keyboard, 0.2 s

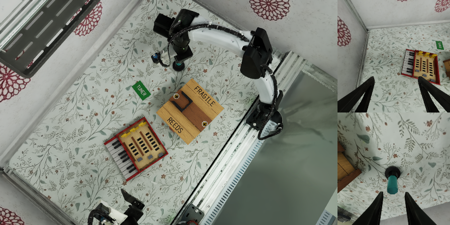R 42 883 407, -1 100 2, -41 -2 91, 42. L -173 757 -151, -57 64 51, 67 1 75, 89. Camera 985, 0 98 19, 100 0 0

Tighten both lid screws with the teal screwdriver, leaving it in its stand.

-
